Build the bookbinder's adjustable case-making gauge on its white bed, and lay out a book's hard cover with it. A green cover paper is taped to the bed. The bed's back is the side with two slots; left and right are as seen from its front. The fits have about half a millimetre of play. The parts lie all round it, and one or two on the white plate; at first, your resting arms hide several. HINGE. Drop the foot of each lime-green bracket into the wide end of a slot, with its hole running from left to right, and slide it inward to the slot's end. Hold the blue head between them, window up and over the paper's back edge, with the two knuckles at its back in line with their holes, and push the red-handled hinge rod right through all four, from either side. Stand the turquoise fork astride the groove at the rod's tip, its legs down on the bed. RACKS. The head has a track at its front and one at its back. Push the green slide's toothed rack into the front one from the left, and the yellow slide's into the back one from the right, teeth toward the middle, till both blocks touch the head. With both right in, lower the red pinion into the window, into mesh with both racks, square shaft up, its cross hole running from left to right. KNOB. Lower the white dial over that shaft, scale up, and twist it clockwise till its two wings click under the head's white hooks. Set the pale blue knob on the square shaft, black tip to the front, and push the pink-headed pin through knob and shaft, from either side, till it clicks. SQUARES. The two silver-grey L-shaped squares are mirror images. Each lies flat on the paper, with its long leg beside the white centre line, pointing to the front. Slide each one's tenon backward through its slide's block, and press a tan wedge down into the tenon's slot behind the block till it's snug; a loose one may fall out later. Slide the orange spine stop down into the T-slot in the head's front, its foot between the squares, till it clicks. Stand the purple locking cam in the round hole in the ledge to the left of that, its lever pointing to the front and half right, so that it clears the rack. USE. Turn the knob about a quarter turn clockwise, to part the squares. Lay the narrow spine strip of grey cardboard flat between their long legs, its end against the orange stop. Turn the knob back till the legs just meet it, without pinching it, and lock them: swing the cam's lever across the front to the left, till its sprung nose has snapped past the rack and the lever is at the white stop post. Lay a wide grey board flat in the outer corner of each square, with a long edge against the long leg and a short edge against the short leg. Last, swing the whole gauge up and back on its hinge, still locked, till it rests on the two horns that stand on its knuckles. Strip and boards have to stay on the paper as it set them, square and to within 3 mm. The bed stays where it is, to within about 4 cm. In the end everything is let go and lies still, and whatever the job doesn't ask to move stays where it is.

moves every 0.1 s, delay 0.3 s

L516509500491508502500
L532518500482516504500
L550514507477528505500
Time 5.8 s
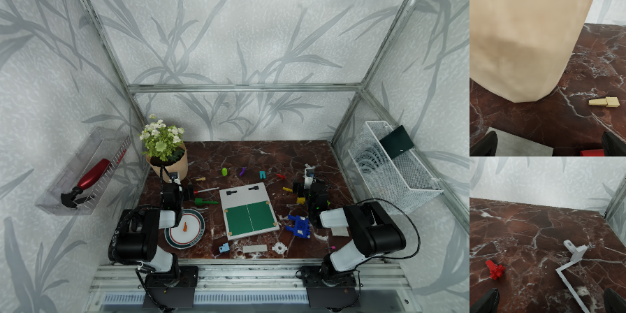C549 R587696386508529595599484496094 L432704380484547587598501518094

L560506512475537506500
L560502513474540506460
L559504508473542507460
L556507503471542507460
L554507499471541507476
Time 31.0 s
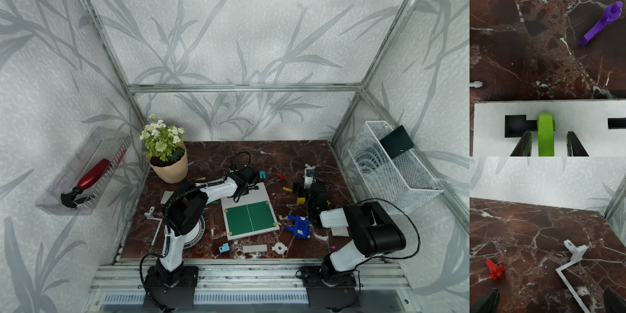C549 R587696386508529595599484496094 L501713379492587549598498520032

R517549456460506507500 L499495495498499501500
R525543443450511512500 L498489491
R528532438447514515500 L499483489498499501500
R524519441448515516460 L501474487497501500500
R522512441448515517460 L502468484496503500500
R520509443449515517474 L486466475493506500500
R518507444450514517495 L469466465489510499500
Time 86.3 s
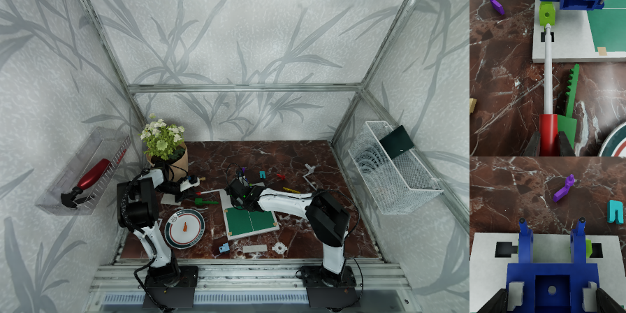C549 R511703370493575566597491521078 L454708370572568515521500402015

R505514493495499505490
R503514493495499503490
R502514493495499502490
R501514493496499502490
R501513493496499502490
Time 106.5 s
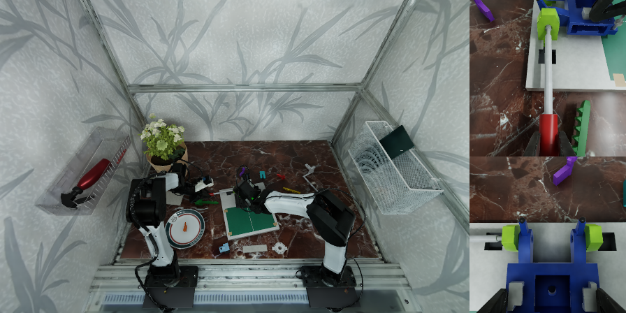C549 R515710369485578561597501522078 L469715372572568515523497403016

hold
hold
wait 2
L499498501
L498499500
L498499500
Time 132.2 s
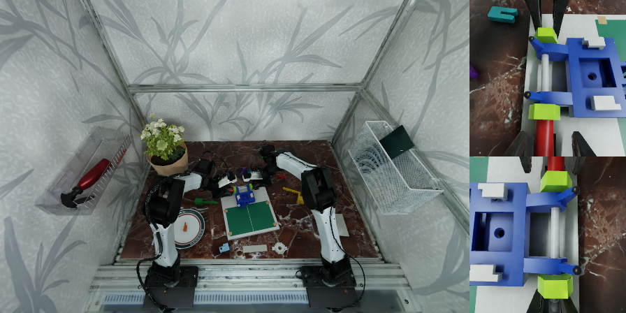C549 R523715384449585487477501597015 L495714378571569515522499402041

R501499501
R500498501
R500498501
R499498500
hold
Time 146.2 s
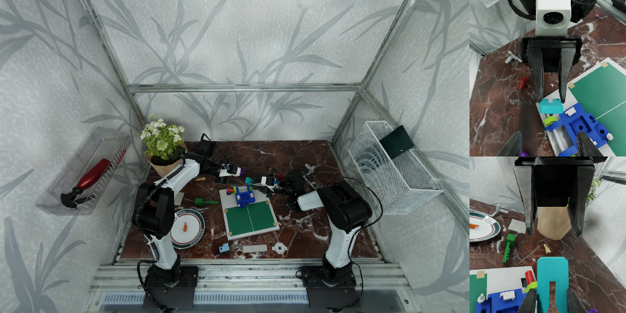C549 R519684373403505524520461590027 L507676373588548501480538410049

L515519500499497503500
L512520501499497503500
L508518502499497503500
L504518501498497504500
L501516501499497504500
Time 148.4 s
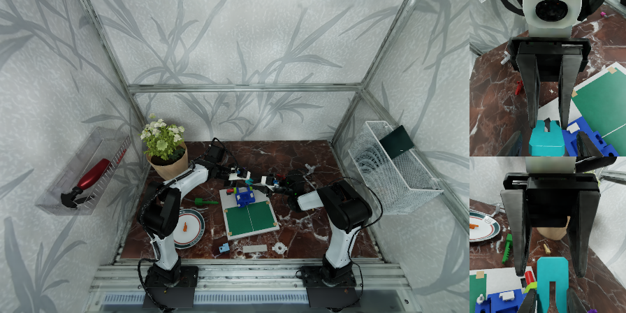C549 R519684373403505524520461590027 L516681372587549502481537409049

hold
L500498500500500500460
L500498500500500500460
L500498500500500500469
L500498500500500500473
L500499500500500500473
L500498500500500500473
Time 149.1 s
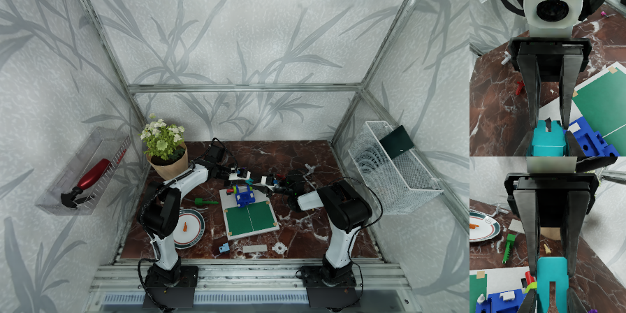C549 R519684373403505524520461590027 L516681372587549502481537409027

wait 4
R500500499500500500516
R500500499500499500516
R504500497500499500514
R508500496
R513502495499500499500
R517505492497499498500
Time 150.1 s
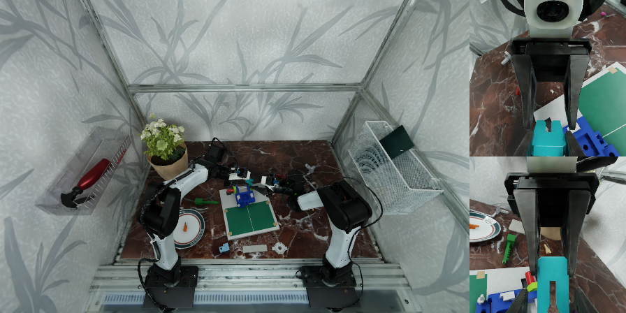C549 R519684373403505524520461590041 L516681372587549502481537409027

R525512488489504495500 L499502501499499501490
R532517485483509492500 L498504502497497503490
R544521477473518487500 L500513508492490510490
R554526473465525483500 L502522515486482517490
R557526470462529481500 L505530518481475524490
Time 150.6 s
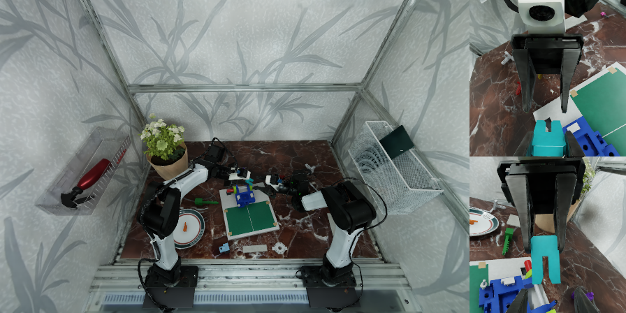C549 R527687373405510529524469592041 L516681372587549502481537409027

R556529469460531480500 L506540518476471530490
R553532467459531480518 L505543516474469533490
R552534465457532480518 L502542515474469534490
R552529467459532481510 L501540513477471530490
R551518470462532482500 L500539511480474527490
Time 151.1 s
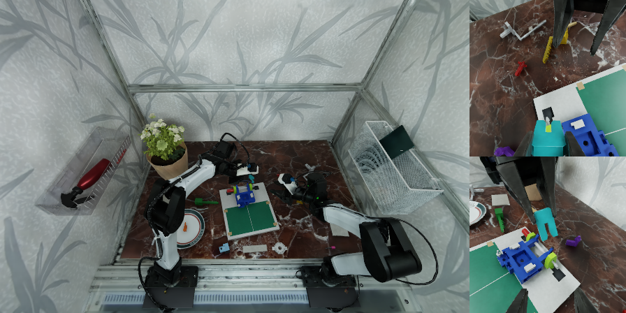C549 R546686365423539551552492585049 L521685378571570511496520402027

R550513470464532482500 L498538509485480521490
R549511468465532482500 L499535509489485516490
R549509467465531482500 L494534506493490510490
R549508465465531482500 L493532505497494505490
R550506466466530483500 L491530501497496504490
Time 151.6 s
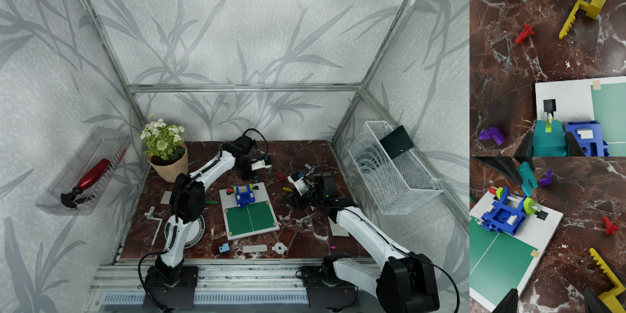C549 R562689359452570552579509561059 L526692385549586512516505401027

R551507465466529483500 L492529499498498503490
R549506467468527485500 L495519500499498502490
R546503469471524486500 L495515501
R538502477479518490500 L496510502
R531500484486512493500 L497508503
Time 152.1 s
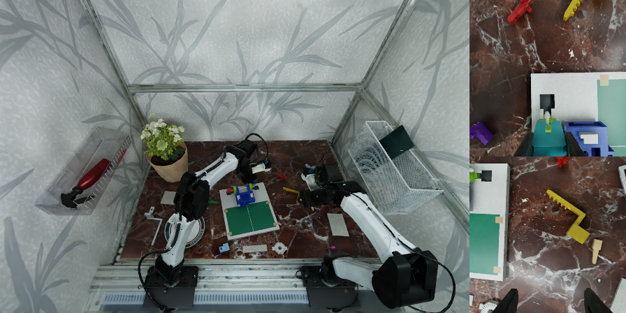C549 R579688352484593534597508524059 L525701384543590509520501402027

R518500488491506496500 L497507503
R509500491494502498500 L497506503
R502500492496500499500 L497506503
R501500492496500499500 L497505503
R501500493497499499500 L497503503
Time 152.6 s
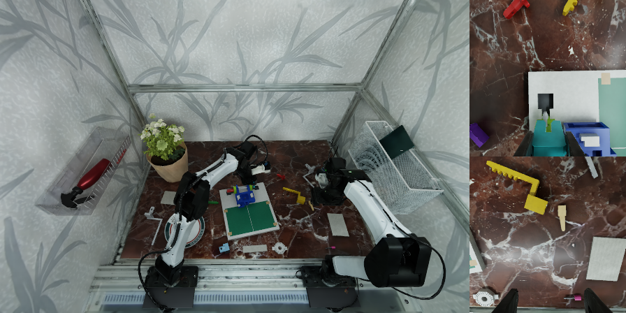C549 R591688349498598518600502502059 L524702384543590509520500402027

R501500494497499499500 L498502502
R501500495 L498502501
R501500497
hold
hold
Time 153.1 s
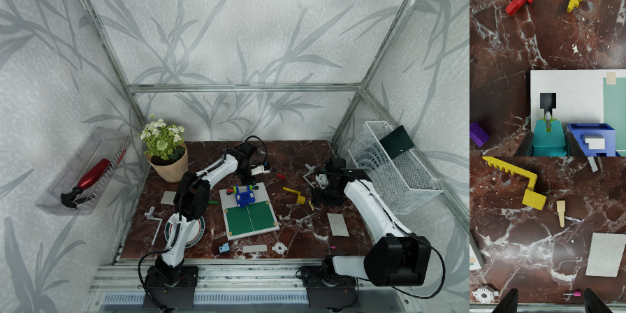C549 R591688347498599515600501501059 L524704384542590510522501402027

hold
hold
hold
L501501501
L501503502501500500490
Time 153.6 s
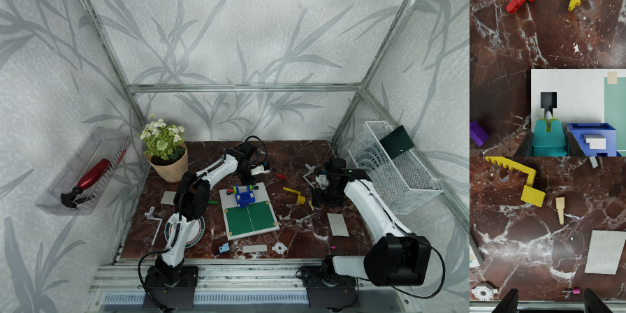C549 R592688347499599514600501501059 L524704385542590510522501402027

L501506502
L500509501
L499510500
L500509500
L500506501
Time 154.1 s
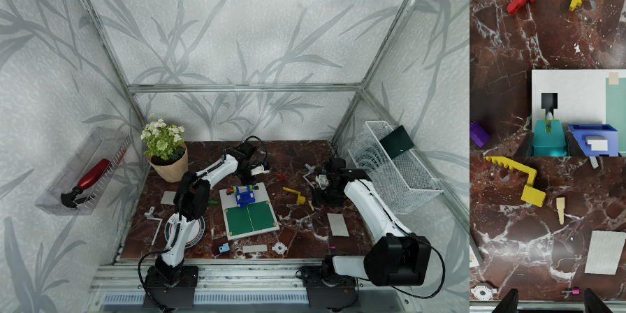C549 R592688347499599514600501502059 L524705385542590511522501402027

L500505500500499500490
L500504500
hold
hold
hold
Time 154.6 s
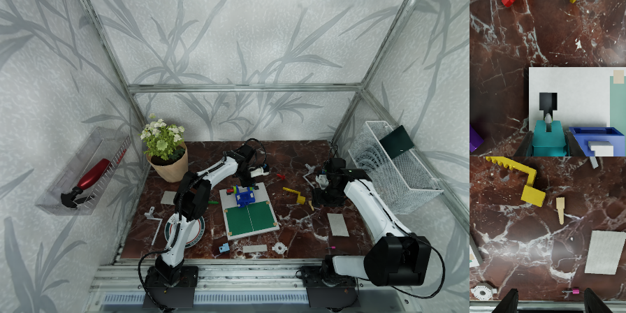C549 R592688347499599514600501502059 L523708384542590511523501403027

L500503501
L501505502501501500490
L501508502
L501511501
L501512500499500501490
L500512499
L500510499
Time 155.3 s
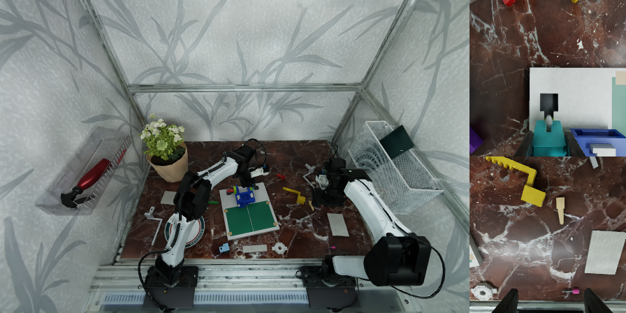C549 R592688347499599514600501502059 L523708385542590511523502403027

L500510499
L500509499
L500508499
L500508499
L500507499
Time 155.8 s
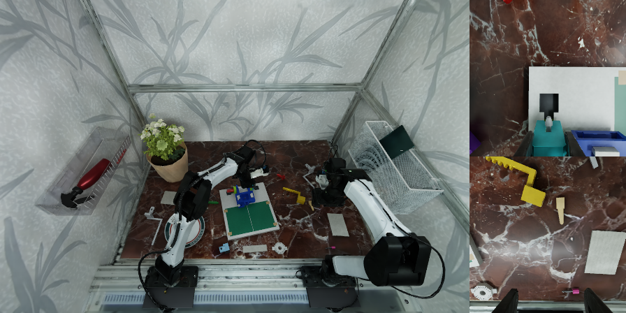C549 R592688347499599514600501502059 L523709385542590512523502403027

L500507499
L500503499
hold
hold
hold
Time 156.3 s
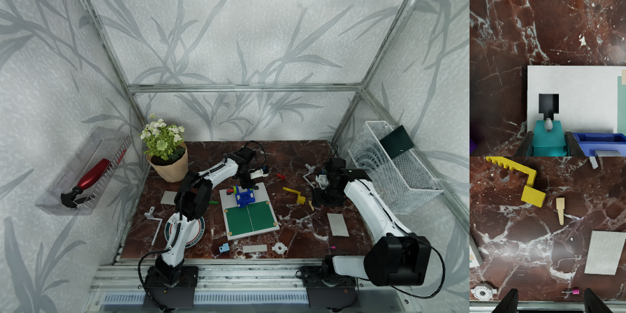C549 R592688347499599514600501502059 L523711384541590511523501403027

L500501499500501500514
L500501499500501500511
L500501500500500500510
hold
hold
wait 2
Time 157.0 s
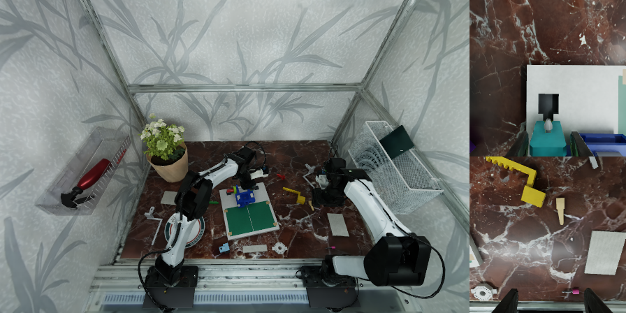C549 R592688347499599514600501502059 L523712384541591511523501403038

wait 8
L498495498500501501500
L496493497
L493487495498501501500
L491482493
L487473492498502502500
L484463493500503501500
L467456489501506504500
L452453485502509506500
L434462480502511509500
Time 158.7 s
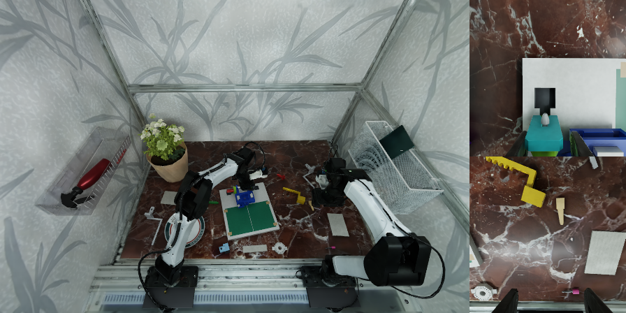C549 R592688347499599514600501502059 L521712383539592508522499403038

L423477476501512512500
L417491473499513515506
L418497473499514516506
L420497473499515516500
L421494474500515516500
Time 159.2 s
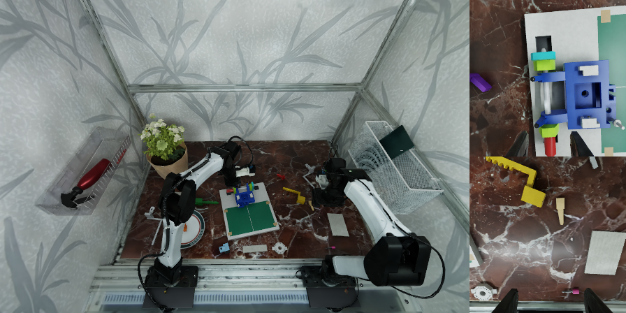C549 R592688347499599514600501502059 L501701379533594507514503401039

L423494477501514515500
L424495480502513514500
L434506482501510511500
L445515485501507509500
L469517486499505505500
